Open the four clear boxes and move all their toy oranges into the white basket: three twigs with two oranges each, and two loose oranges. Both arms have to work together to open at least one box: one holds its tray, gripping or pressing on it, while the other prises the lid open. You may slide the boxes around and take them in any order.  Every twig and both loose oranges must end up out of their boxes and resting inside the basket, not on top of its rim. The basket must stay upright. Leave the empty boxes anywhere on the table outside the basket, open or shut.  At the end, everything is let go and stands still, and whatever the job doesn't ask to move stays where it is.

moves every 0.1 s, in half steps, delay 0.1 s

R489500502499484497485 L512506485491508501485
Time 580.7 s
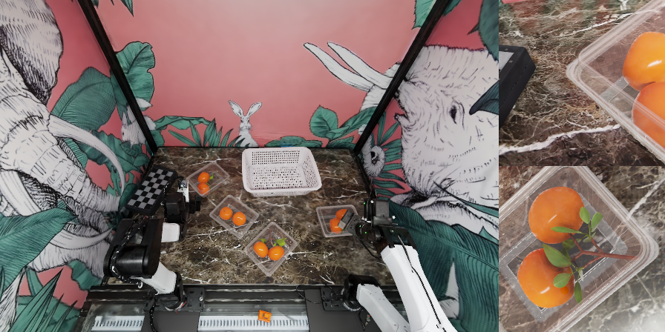C550 R600694333517586548582515444095 L432708374486545588598516507095

R479500505498468495485 L523510470482516504485
R470500507496456494492 L533500460479522505492
R466500507496448492500 L538488458483526507500
R461500508496444492500 L542486457483530507500
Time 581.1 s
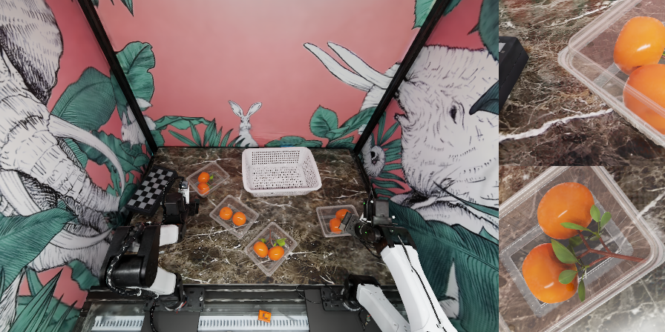C550 R599694333514586548586513451081 L434708371489550586598518503080

R459498509496442492500 L547490457480532508500
R457498508498442493500 L549492456480532508500
R456496510498440493500 L550488460482532509500
R456492510500440494500 L548482464484532509500
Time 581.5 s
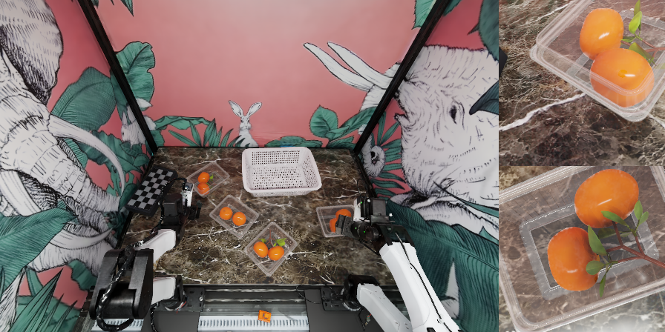C550 R593695333504588547597508478081 L439704364499556583597521487080

R456490512501440492500 L546476469487532508500
R457486513503442492500 L546472471487532508500
R458486511502442494500 L546472469489532509500
R458486511502442494500 L547474468489532509500
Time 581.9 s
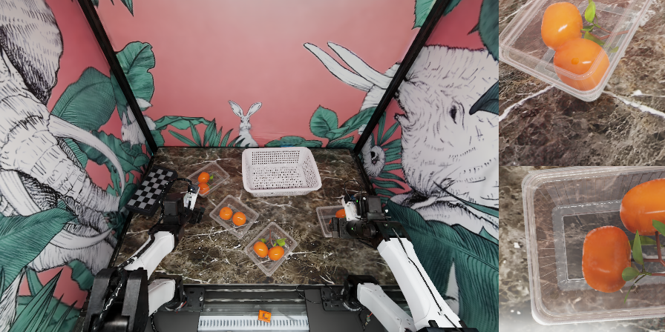C550 R588696334494589545600504504081 L445701359507562578594523473080

R457488508502440494500 L546476465489532509500
R456490506501440496500 L544476464487532508500
R458490505501440496500 L544476464489532509500
R456490504501440496500 L545478463489532509500
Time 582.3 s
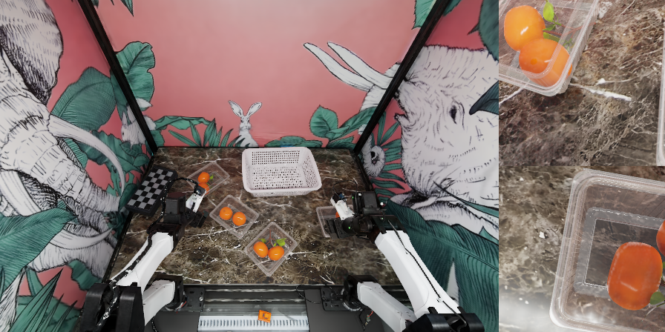C550 R584697335486591540595501530081 L450699354515567573588525459080

R456490504501440496500 L545480463488532511500
R456492500499440496500 L543480462488532511500
R458492498499442497500 L543480462489532509500
R457492496499442497500 L542480459489532509500
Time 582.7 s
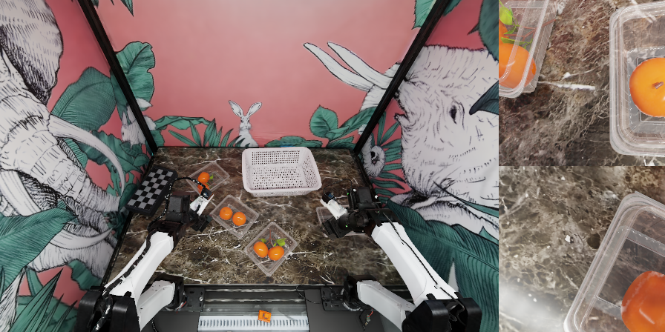C550 R579697336479591535584498555081 L456697349521573565580525445080

R458494494499442497500 L540480457489532509500
R458496492497440497500 L540478457489532509500
R458496492496440499500 L540478457489532507500
R460496493496440499500 L540480457489532507500
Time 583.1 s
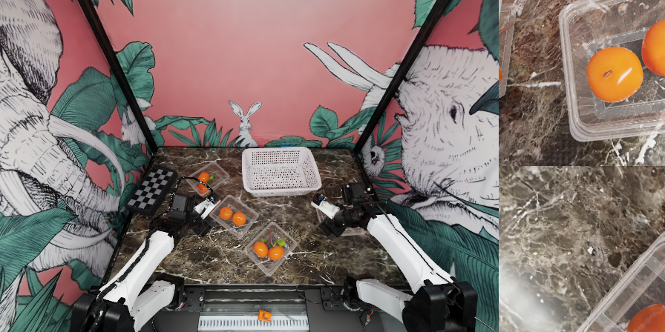C550 R575697337473592528566496575081 L461696343526578556570525433080

R459496490496440499500 L538480456489532507500
R460498488496442499500 L537480455487532506500
R460498488496442499500 L537480455487530506500
R462498487496442501500 L537482455487532508500
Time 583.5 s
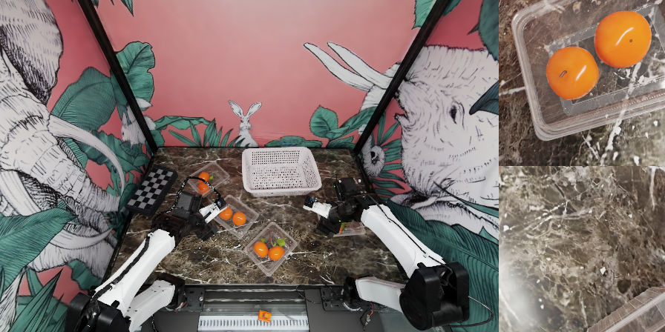C550 R570698338470593520544495590081 L466694338531582548558523422080

R462498487494442500500 L537486454485532507500
R463498485494442500500 L535488453485532507500
R462498483494440500500 L533486452485530507500
R462500481494442500500 L534486450485532507500
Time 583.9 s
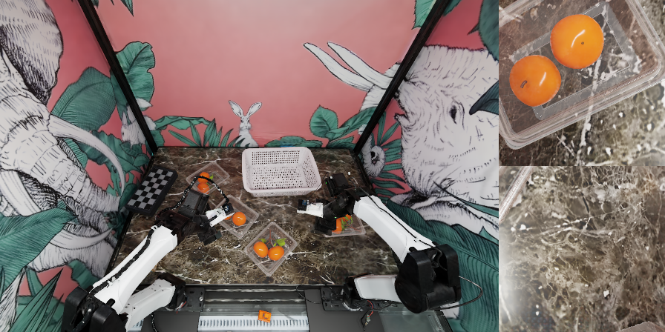C550 R566699340468594511518495598081 L471693332533587537545520413080

R464500481492442499500 L534484450485532507500
R465500479492442499500 L532486450485532507500
R467502480491442501500 L532486450483530507500
R468502476489442501500 L530486449483530507500
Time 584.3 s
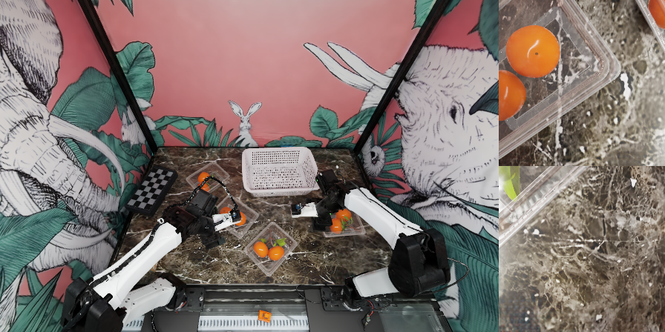C550 R561700341469595503491494599081 L476692327533590527530516406080

R468502476489442501500 L530484449483530507500
R467502474489442501500 L528484448483530507500
R467502474490442499500 L528484448483532507500
R467504472488444498500 L528484448483532507500
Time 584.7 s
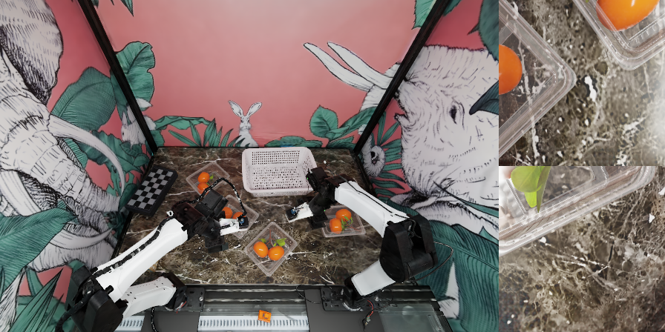C550 R557701342471595494464495593081 L481690321532593516516511402080

R471506473488448498500 L526486450483530507500
R482504473488460498500 L519486458486522504500
R487504470488466498500 L515486463489518502500
R488502473488470498500 L514486467489518502500
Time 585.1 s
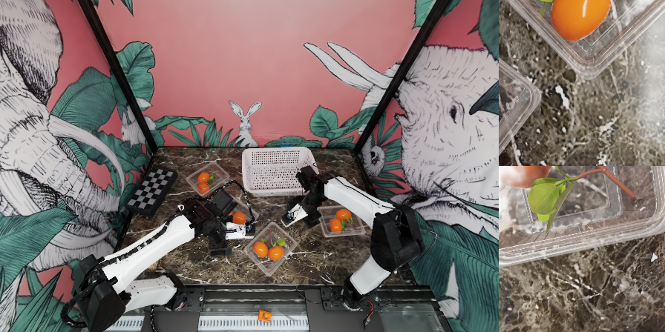C550 R551702342473595487444495583081 L485690316530595506503505400080

R488502473489472496500 L516486467489518502500
R490502473489476496500 L514488473491516501500
R493504472487480495500 L513488475491514501500
R494504475487484495500 L514486477494512500500
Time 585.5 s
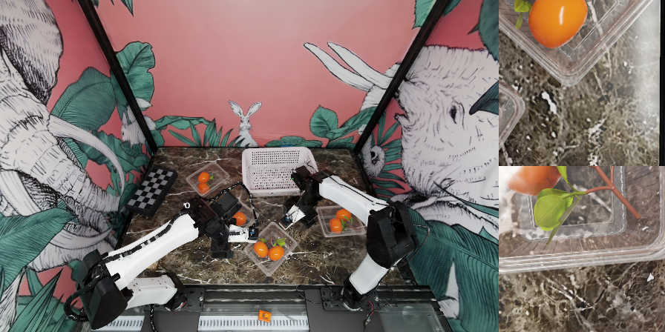C550 R548703342474595485434495575081 L487689313528596501497502400080

R491506476487484494500 L516484478494512500500
R494504475487486494500 L513484479494512500500
R498500476487490494500 L510486482494508500500
R506498477487494494500 L505488485494506498500
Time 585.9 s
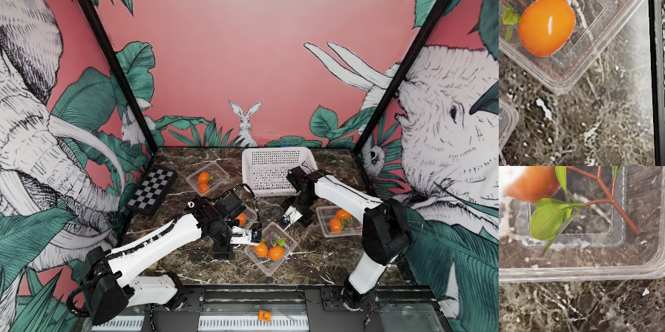C550 R546704342476595483430495571081 L489688312528596500493502400080

R508498477487496494500 L503490486494506498500
R508498475487496494500 L503490486494504498500
R508498475487496494500 L502490488494504498500
R508500477489496494500 L502490488494504498500
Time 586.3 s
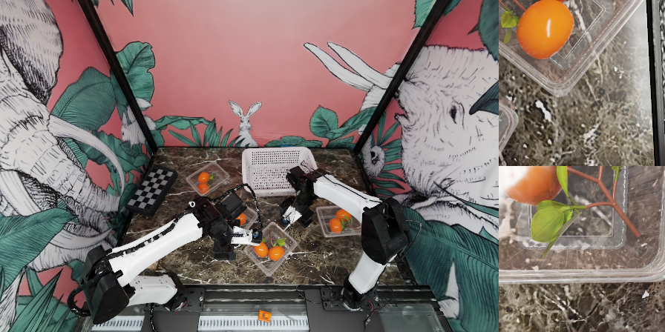C550 R546704342476595481429496570081 L489688312528596499492501400080

R508500484491498495500 L501490490496504499500
R506500489 L501494492
R504500495 L500498494
hold
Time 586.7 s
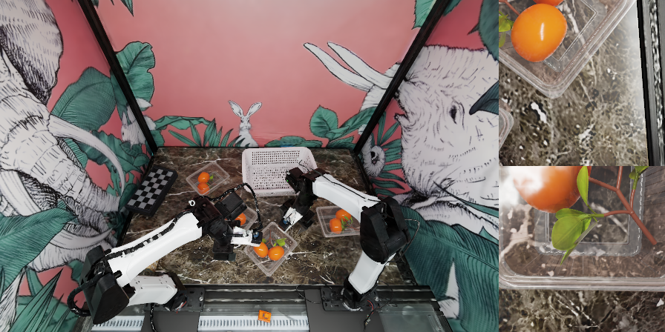C550 R547704339479595477428501570081 L490687311528596497490500400080

hold
hold
hold
R495520513507500504500
R492542525510500508500
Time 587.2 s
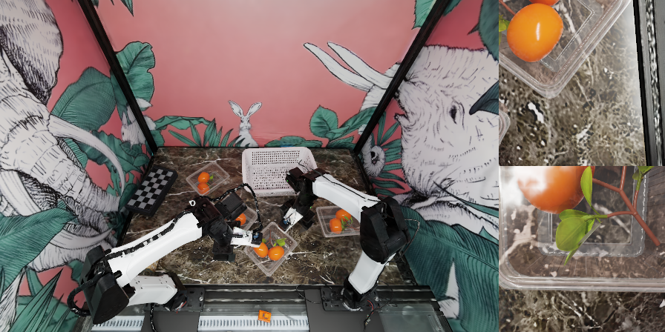C550 R547704339479595477428501570081 L489687310528596496490499401080

R493564521509500505500
R496576511
R497562501501502503500
R498542499499504502500
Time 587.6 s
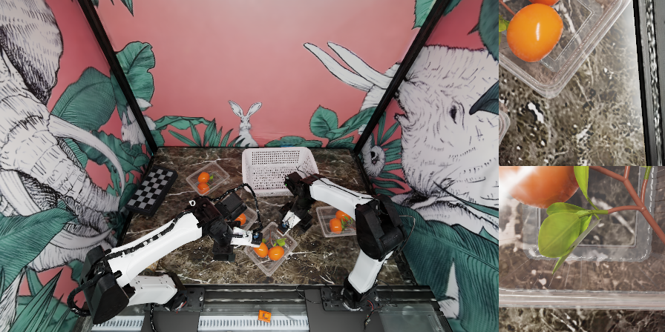C550 R547712339479595477428500569081 L490687310528596496490499401080

R492522497
R486512491499506502500
R481510481499512502500
R476506477499516502500
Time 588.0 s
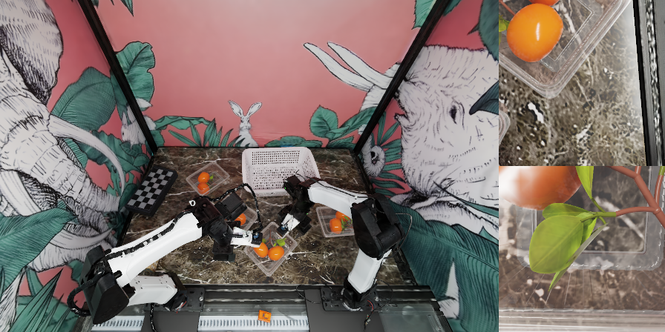C550 R546716339479595477428501569081 L490687310528596496490499401080

R471504467501522503500
R465496467503524503500
R471490475504522506500
R472488482506520506500
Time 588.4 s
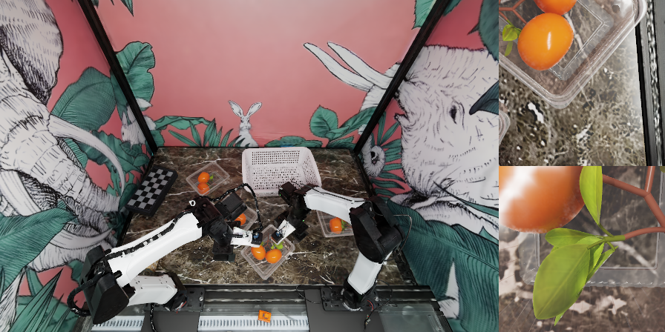C550 R543717332480595477432504573081 L490687310528596496490499401080

R478492484504518508500
R477492481504514508500
R478492484504512508500
R481492489504510508500
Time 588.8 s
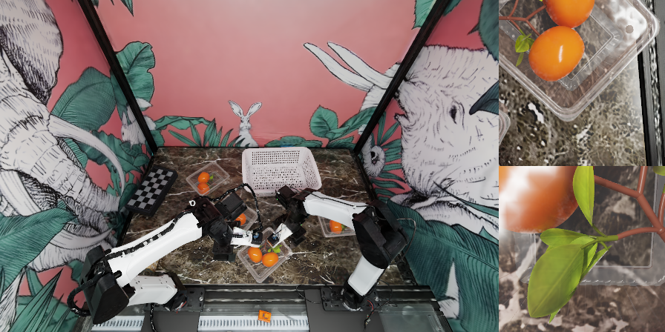C550 R540717329479595479436503577081 L490687310528596496490499401080

R485492488502508507500
R486492487502504507500
R486492485502502507500
R487492483504502508500
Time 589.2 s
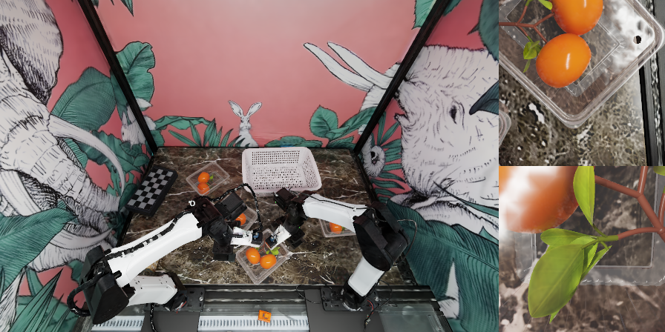C550 R539717327479595479438503578081 L490687310528596496490499401080

R489492490504502508500
R491492495504504508500
R491492501504504508500
R493492502504504508500
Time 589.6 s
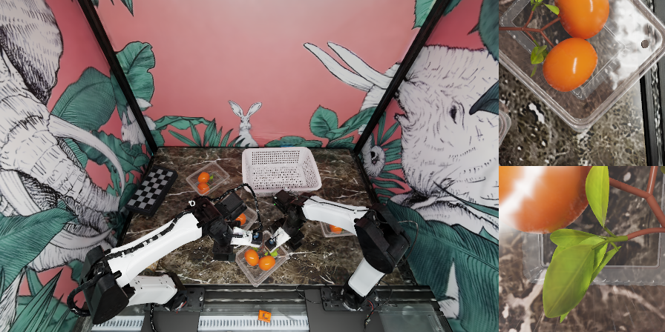C550 R538717325479595479437503578081 L490687310528596496490499401080

R493492502502504507500
R493492502502502507500
R494492500502502507500
R494496500
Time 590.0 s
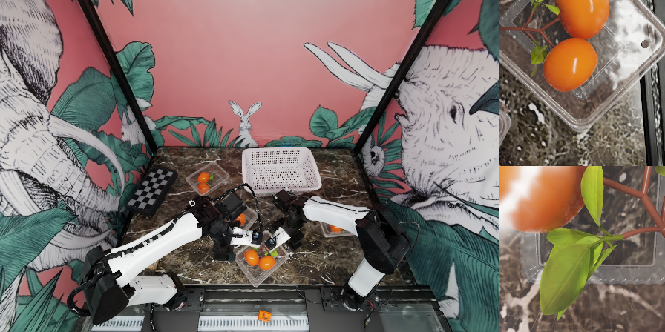C550 R538717325478595480437502578081 L490687310528596496490499401080

R496498499
hold
hold
hold
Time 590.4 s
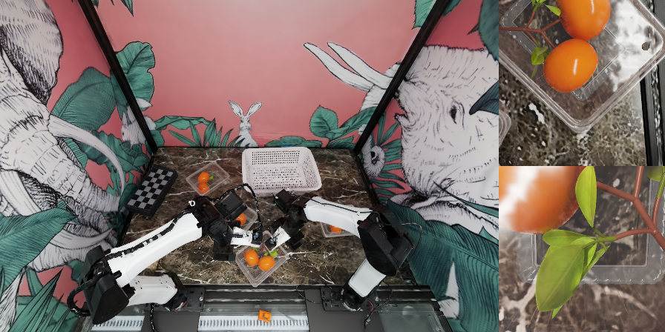C550 R537716325476595481438500578081 L490687310528596496490499401080

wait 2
R515496494495500496500 L501506503
R527490490492498493500 L502510505501502496500
R528460486490496492500 L502516505
R524430485491494495500 L499522504
